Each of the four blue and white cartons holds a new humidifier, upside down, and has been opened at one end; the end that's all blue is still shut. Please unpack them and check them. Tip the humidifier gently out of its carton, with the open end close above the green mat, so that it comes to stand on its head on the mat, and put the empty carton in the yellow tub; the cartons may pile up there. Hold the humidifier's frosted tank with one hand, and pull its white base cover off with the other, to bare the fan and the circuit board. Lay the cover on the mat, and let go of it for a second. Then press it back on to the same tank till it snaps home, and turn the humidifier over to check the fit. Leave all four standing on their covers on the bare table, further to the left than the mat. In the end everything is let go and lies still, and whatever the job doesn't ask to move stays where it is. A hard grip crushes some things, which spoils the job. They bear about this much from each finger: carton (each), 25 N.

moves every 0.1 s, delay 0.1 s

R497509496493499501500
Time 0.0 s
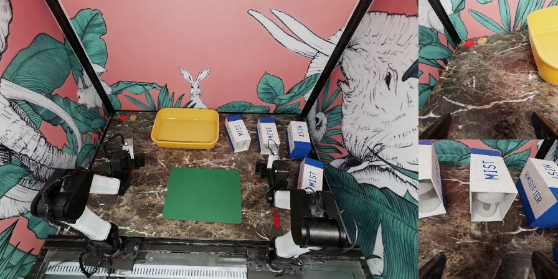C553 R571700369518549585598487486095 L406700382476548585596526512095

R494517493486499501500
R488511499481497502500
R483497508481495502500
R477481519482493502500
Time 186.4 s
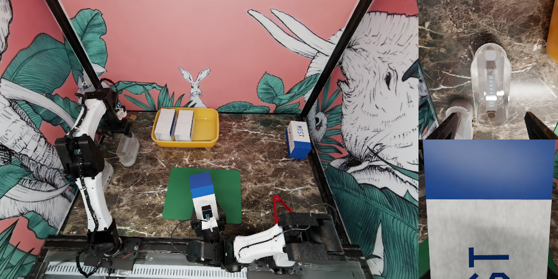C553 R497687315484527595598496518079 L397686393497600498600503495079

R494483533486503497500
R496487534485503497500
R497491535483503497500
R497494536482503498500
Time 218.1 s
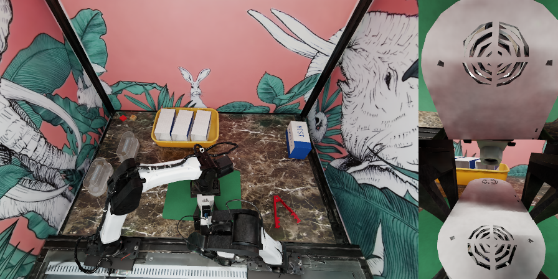C553 R497710323494520598600498507061 L497702328497599489600504505069

R500500499499499500460 L502499501500500499460
R500501499499499500460 L502499501500500499460
R500501499 L502499501
L502499501
L502499501
L502499501
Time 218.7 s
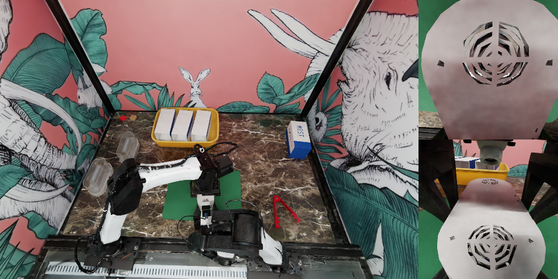C553 R497710323494520598600498507061 L497702328497599489600504505069

L502499501
L502499501
L502499501
L502499501
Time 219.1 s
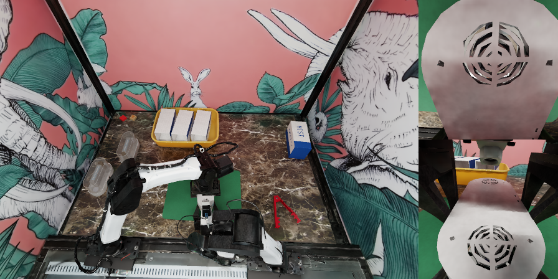C553 R497710323494521598600498507061 L497702328497599489600504505069

L502499501
L502499500
L502499500
L502499500
L502499501
L502499501
hold
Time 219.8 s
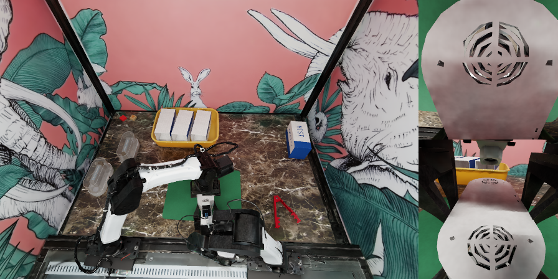C553 R497710323494521598600498507061 L497702328497599489600504505069

hold
hold
R501509499498497495490
R501518497495495491490 L500500501
R501518497495495491490
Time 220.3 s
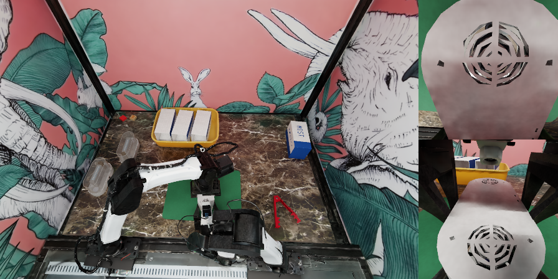C553 R497710323494521598600498507061 L497702328497599489600504505069

R501523495493493489490 L500498501
R502529494492492486490 L500497500499501500490
R502532493491491484490 L500496500
R502535493490490483490 L500494500498501499490
R503538492489489482490 L500493500
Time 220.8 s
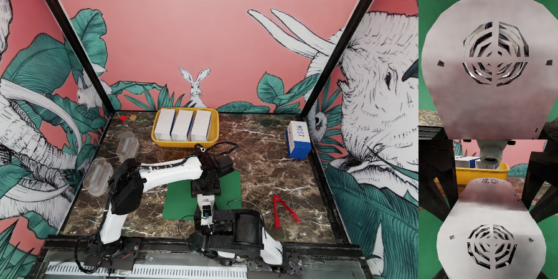C553 R497710323493521598600498507061 L497702327496599489600504505069

R503540492488488481490 L500492501
R503542491487488480490 L501492501498501499490
R503542491487488480490 L501490501
R503542491487488480490 L499490500496500499490
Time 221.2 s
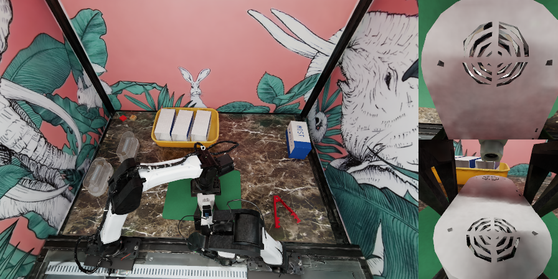C553 R497710323493521598600498507061 L497700327497599487600504504070

R503542491487488480490 L498494501
R503542491487488480490 L497497502
R503542491487488480490 L493502500498500503490
R503542491487488480490 L491504498498500504490
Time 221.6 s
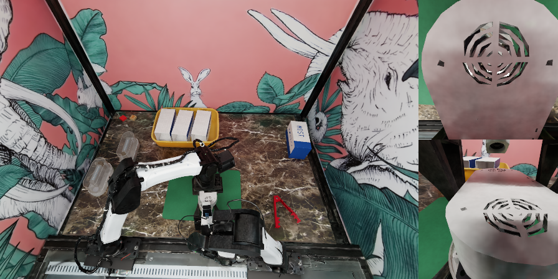C553 R497710323493521598600498507061 L500697328501599486600499505070

R503542491487488480490 L491504498498500504490
R503542491487488480490 L491504499498500504490
R503542491487488480490 L492504499498500504490
R503542491487488480490 L493503499499500503490
R503542491487488480490 L495501499
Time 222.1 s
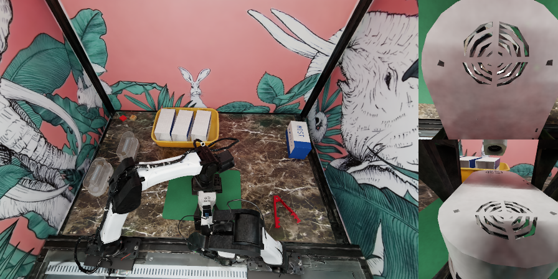C553 R497710323493521598600498507061 L498698328498599484600502505070

R503542491487488480490 L498500499
R503542491487488480490
R503542491487488480490
R503542491487488480490
R503542491487488480490
R503542491487488480490
R501532493491491484490 L496497499502500501490
R500522496494493489490 L495493498505500502490
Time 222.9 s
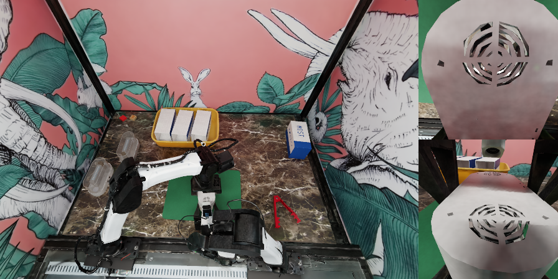C553 R497710323493521598600498507061 L498699328498599484600503505070

R499518497495494491490 L495486500505501502490
R499515498496496493490 L496479504505500501490
R499512498497496494490 L501473509505501499490
R499511498498497495490 L506468514506501496490
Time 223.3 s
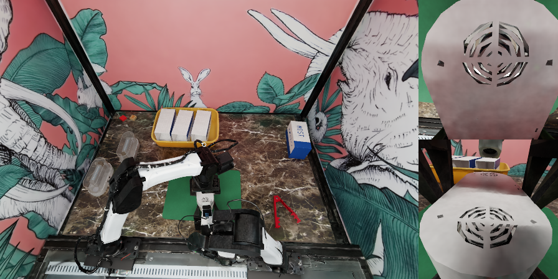C553 R497710323493521598600498507061 L496698328495599485600506504070

R500508499498498496490 L497471512506501495490
R500505499499499497490 L481479508504501496490
R500504500500499498490 L464485503503501498490
R500503500 L458487502503501497490
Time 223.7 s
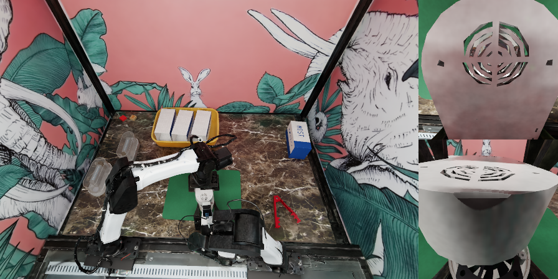C553 R497710323493521597600498507061 L493693329496599487600505503070

R500503500500500498490 L467488502504501496490
R500503500 L471492504505501494490
R500503500 L472495506506500493490
R500503500 L476510506506499493490
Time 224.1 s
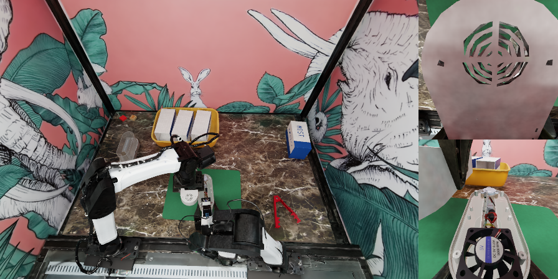C553 R498710323493521597600498508061 L479692328496599487600504504070

R499503500 L484521507506499493490
R499503500 L495532505505500495490
R499503500 L501536504504501496490
R499503500 L505532505504501496490
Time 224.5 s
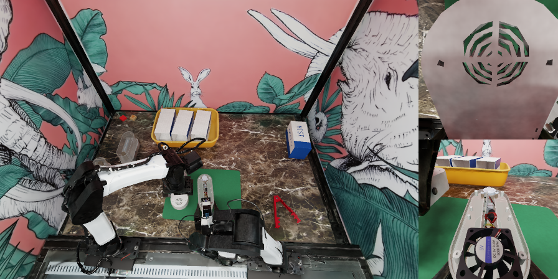C553 R498710323493521597600498508061 L470700326497599487600504505070

R499503500 L507521507505501496490
R499502500 L507519506504500497490
R499502500 L506519506503500498490
R499502500 L503521503
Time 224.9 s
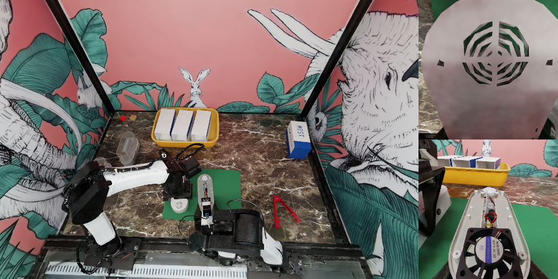C553 R497710323493521597600498508061 L470707326498599489600502505070

R499502500 L502519502
R499502500 L503515503
R499502500 L504512504502500499490
R499502501 L504511504
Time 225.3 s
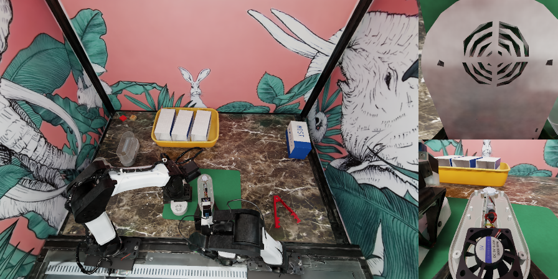C553 R497710323493521597600498508061 L469712325498599488600503505070

R499502501 L503512503
R499502500 L501512502
R499502500 L502510502
R499502500 L503507503
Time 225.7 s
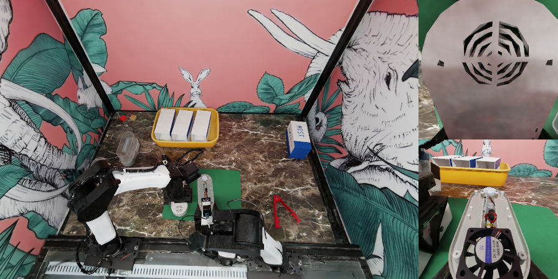C553 R497710323493521597600498508061 L468716324498599488600503505070

R499502500 L504504504
R499502500 L503503503
R499502500 L502503503
R499502500 L502503503
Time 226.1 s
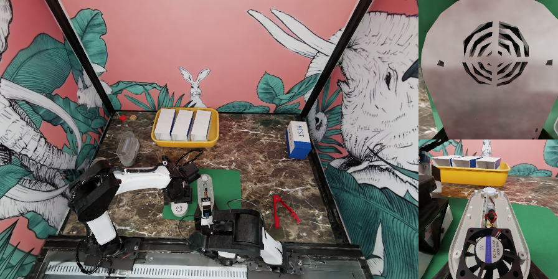C553 R497710323493521597600498508061 L469716325499599489600502505070

R499502500 L502503502
R499502500 L501502501
R499502500
R499502500
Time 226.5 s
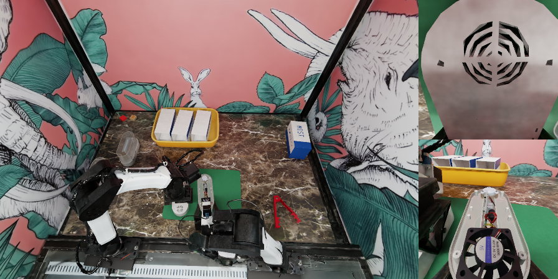C553 R497710323493521597600498508061 L469717325499599490600502505070

R499502500
R499502500 L500500500500500501518
R499502500 L500500500499500501518
R499502500 L500500500499500501517
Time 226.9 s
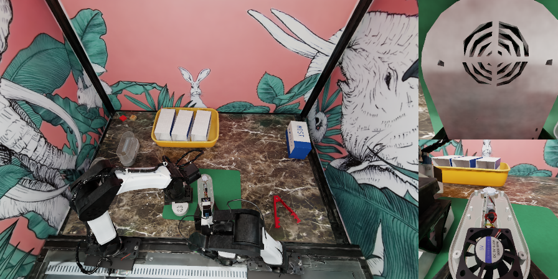C553 R497710323493521597600498508061 L469717326498599490600502505078

R499502500
R499502501 L501498500
R499502501 L501497500
R499502500 L502497501
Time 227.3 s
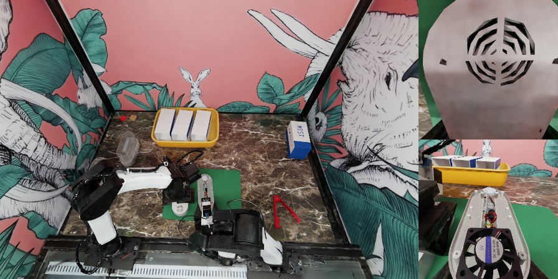C553 R497710323493521597600498508061 L469717325497599489600503505086

R499502500 L502497501
R499502500 L502498501
R499502500
R499502500
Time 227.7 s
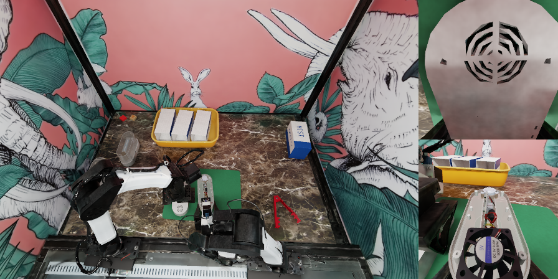C553 R497710323493521597600498508061 L469717326497599489600503505086

R499502500
R499502500
R499502500
R499502500
R499502500
R499502500
R499502500
R499502500
R499502500
R499502500
R499502500
R499502500 L501500500500500499460
R499502500 L500500500500500499460
R499502500 L500500500500500499460
R499502500 L499501499500500500460
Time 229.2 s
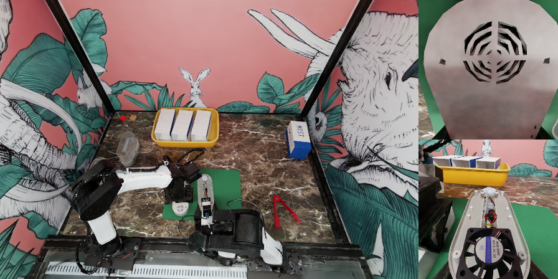C553 R497710323493521597600498508061 L470717326498599489600502505069

R499502500 L499501499500500500460
R499502500 L499501498
R499502500
R499502500 L496501497499500502490
R499502500 L493501495498500503490
R499502500 L488492492497500505490
R499502500 L484484490495500507490
R499502500 L487462493496500506490
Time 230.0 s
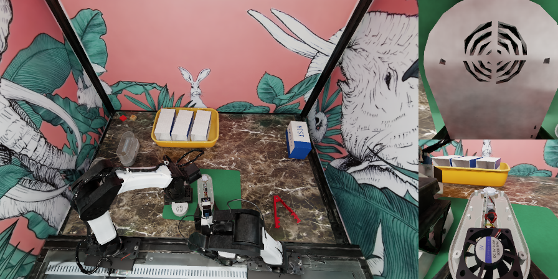C553 R497710323493521597600498508061 L468716325496599488600504505069

R499502500 L492442497497500504490
R499502500 L507428506501499498490
R499502500 L514427510503497496490
R499502500 L522449505501497499490
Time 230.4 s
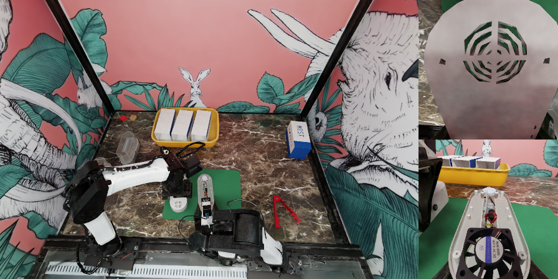C553 R497710323493521597600498508061 L470701326496599488600504505069

R499502500 L528470499499498502490
R499502500 L524489494498498504490
R499502500 L527500494497499505490
R499502500 L530501497498498503490
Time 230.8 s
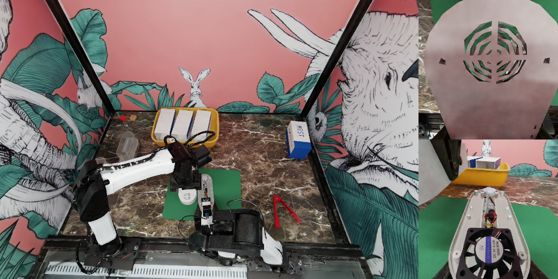C553 R497710323493521597600498508061 L480690328499599490600502505069

R499502500 L537498501
R499502501 L539500501501499500490
R499502501 L534502499
R499502500 L528504499500499500490
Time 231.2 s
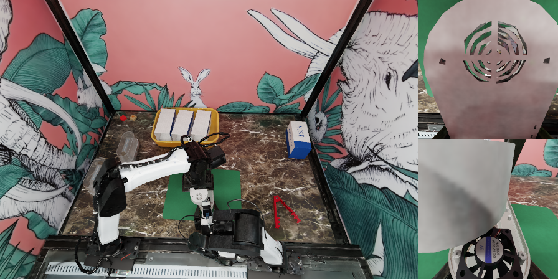C553 R497710323493521597600498508061 L492691329499599490600502504069

R499502500 L517503500
R499502500 L507508497
R499502500 L503511495
R499502500 L502514494
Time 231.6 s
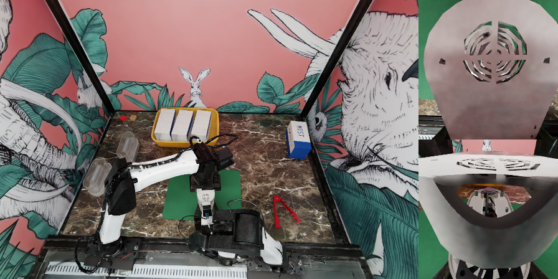C553 R497710323493521597600498508061 L497692329499599490600501504069

R499502500 L502512495
R499502500 L502511497
R499502500 L503510498
R499502500 L501512497
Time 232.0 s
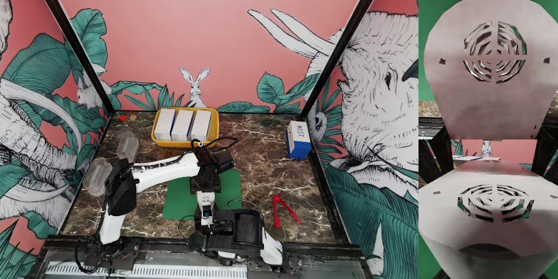C553 R497710323493521597600498508061 L497695328498599490600502504069

R499502500 L501511497
R499502500 L502511498500499501490
R499502500 L502508498
R499502500 L502506499
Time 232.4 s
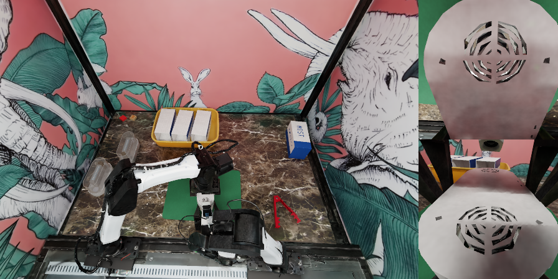C553 R497710323493521597600498508061 L497698327498599489600502504069

R499502500 L502506498
R499502500 L501506498
R499502500 L501506498
R499502500 L501505498
R499502500 L500505498
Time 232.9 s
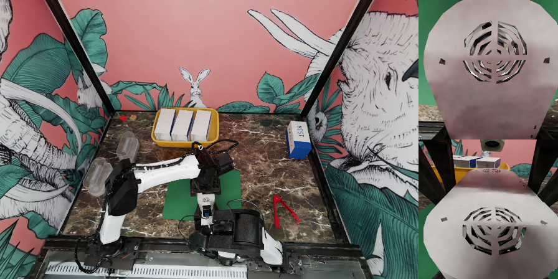C553 R497710323493521597600498508061 L497698327499599490600502504069

R499502500 L500504499
R499502500 L499502500
R499502500
R499502500
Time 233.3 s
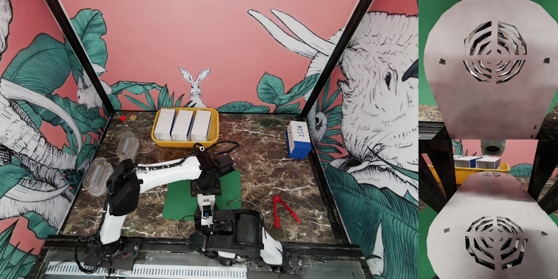C553 R497710323493521597600498508061 L497699326498599489600503505069

R499502500
R499502500
R499502500 L499502502
R499502500 L498503504501499500490
R499502500 L499505504
R499502500 L499506504
R499502500 L497512501499499502490
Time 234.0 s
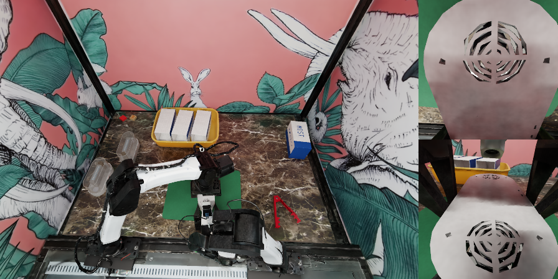C553 R497710323493521597600498508061 L497700327497599490600503505069

R499502500 L495518499498499503490
R499502500 L493522496496499505490
R499502500 L490527494495500507490
R499502500 L488529493494500508490
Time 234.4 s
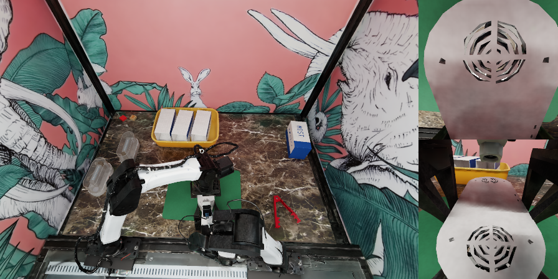C553 R497710323493521597600498508061 L497702327497600491600503506070

R499502500 L485534492493500510490
R499502500 L482538491493500512490
R499502500 L480542489492500513490
R499502500 L478545488491500514490
R499502500 L476548488491500515490
R499502500 L477548488491500515490
R499502500 L478546488491500515490
R499502500 L485534491493500510490
R499502500 L491521495495500506490
R499502500 L494515497497500504490
R499502500 L497508498498500502490
R499502500 L497508497498500502490
R499502500 L496509498497500502490
R499502500 L496509498498500502490
R499502500 L496509498498500502490
R499502500 L497509498497500502490
R499502500 L496509498497500502490
R499502500 L496509498497500502490
R499502500 L497509498498500502490
R499502500 L495505497497500502526
R499502501 L492502496497500503526
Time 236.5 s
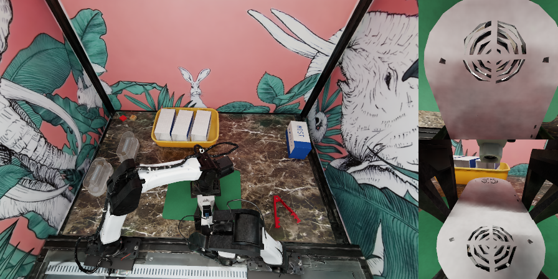C553 R497710323493521597600498508061 L497702327497600491600503506070

R501504500500500497490 L493491496497501502523
R502506500499500495490 L496478496497502501500
R501500499499499496490 L502464501498503494500
R501495500499499497490 L510453507500504487500
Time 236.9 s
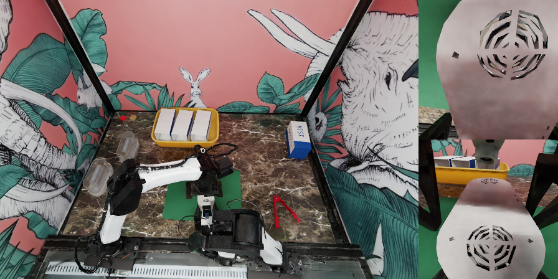C553 R497710323493521598600498507061 L495701326494599489600506505094

R500491499 L511450509501504484500
R498482501499499505490 L495450512501504480500
R496474502499499512490 L480452515501503477500
R495472503500500517490 L473460513500503478500
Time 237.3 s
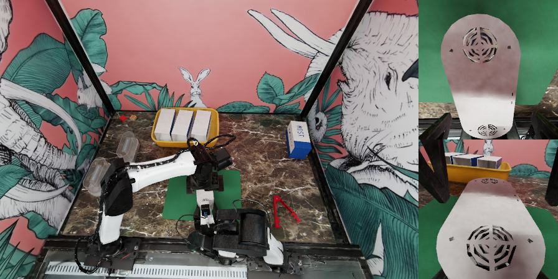C553 R497709323492524597599494509061 L496692329506599489600494503094

R496471505500502524490 L474465514501503476500
R498473508500504528490 L479468515502504473500
R501477508501505526490 L485474512502505476500
R500475509501505529490 L486471516503504474500
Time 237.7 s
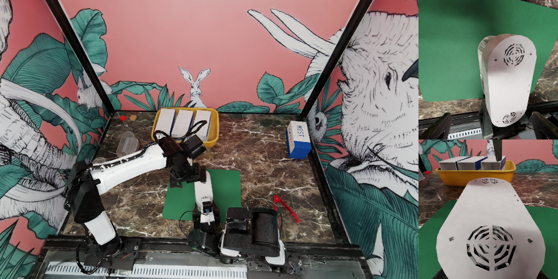C553 R495706324487526596599507511061 L483685333523596488597477506094

R499473510501505534490 L488470519505503472500
R498469512500506539490 L486473521504502469500
R497466512500506542490 L489472522506502468500
R496464512501505543490 L498473521507504466500
